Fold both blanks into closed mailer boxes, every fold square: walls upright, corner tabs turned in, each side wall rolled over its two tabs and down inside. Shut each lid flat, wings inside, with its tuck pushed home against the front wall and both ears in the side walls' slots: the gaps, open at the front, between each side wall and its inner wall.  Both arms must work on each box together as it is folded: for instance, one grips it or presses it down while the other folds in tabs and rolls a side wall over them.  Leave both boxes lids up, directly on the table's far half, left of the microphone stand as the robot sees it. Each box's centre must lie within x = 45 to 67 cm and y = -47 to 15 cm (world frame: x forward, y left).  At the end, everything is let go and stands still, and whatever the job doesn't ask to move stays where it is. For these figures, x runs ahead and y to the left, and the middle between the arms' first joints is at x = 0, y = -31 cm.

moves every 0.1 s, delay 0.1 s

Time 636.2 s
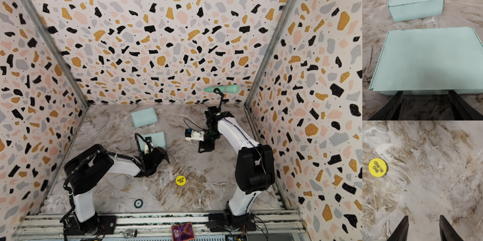C550 R534687361466594502518504598039 L467709374484557581598502518058

R498487505510501504500 L497503534497502499500
R498480507511501504500 L497502536497502499500
R497473510512501505500 L498503531497502500500
R497473509511501504500 L499505527496503500500
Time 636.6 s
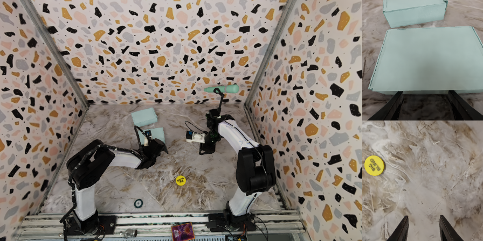C550 R534690361466594502518504598039 L465709384485559579598500518058

R498473507510501504500 L498507520496503501500
R498473506510501504500 L497507516496502501500
R498474505509501504500 L498507510496502501500
R498478505507501504500 L499506506497502501500
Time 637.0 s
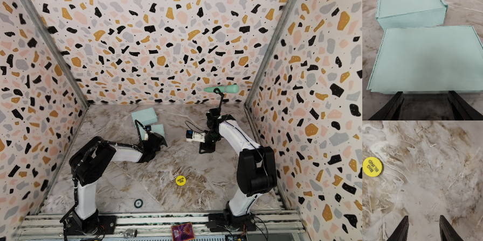C550 R534687362465594507518500598039 L465709389486561578598501517058

R498486504504501503500 L500496492
R498493504502501502500 L502487480
R498496502 L503480475
R498497502 L503471472499500499505
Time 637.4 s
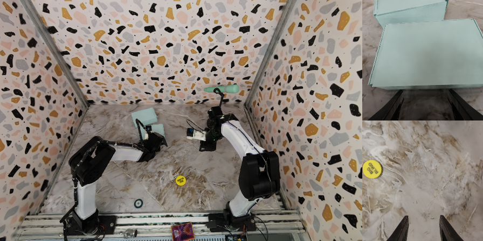C550 R534684362464593510519497598039 L466708385487564576599503515058

R499498502 L500469474498498499505
R499499501 L494479481498497500500
L493483484497497501500
L494483487497497500500
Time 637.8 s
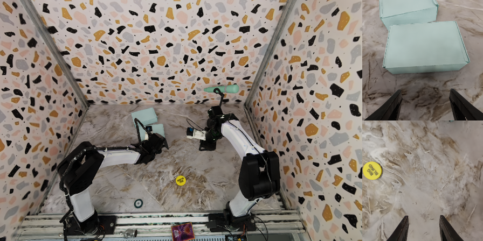C550 R534683363463592511519496598039 L468701378488567574599502514062

L497480488497498500500
L499478492498498498500
L500480494499498498508
L500485493498499498508
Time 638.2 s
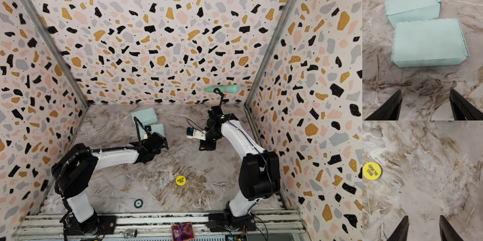C550 R534683363463592511519496598039 L467697376486569571599503516066

L500488492
L502487493498500498500
L503485494498500497500
L503484495498500497500
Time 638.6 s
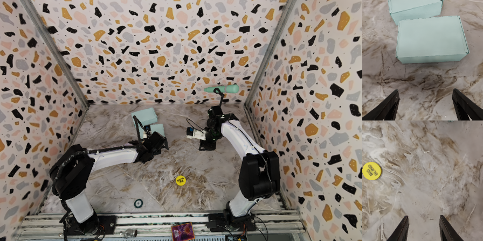C550 R534683363463592511519496598039 L467695373486572568599505516070

L502487495499500497500
L502490497
L502492498
L502492500501500497500
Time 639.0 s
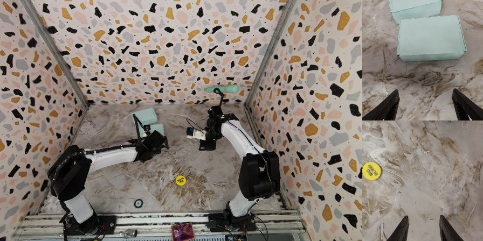C550 R534683363463592511519496598039 L467694372485573566599505516070

L503492501502500497500
L503491502502500497500
L503492502502500497500
L502494502
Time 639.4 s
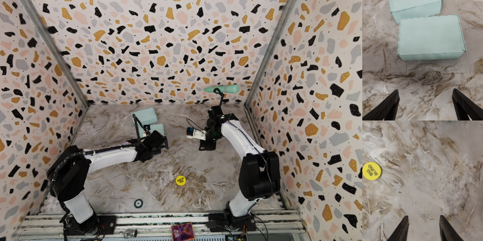C550 R534683363463592511519496598039 L467693372486573567599504516070

L502497501
hold
hold
hold
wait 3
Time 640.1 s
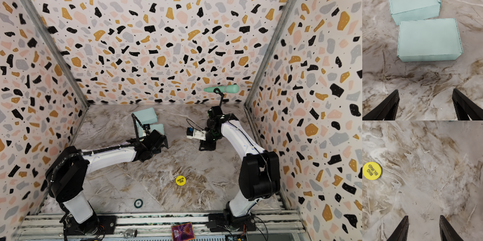C550 R534684363463592511519496598039 L467692372487573567599502516070

hold
hold
hold
hold
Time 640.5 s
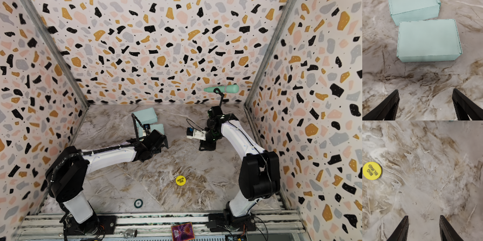C550 R534684363463592511519496598039 L468692372488573568599502516070

hold
hold
hold
hold
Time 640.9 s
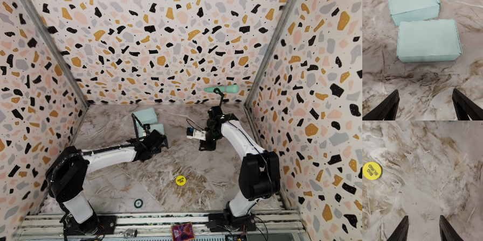C550 R534684363463592511519496598039 L468692372488573568599502516070

done
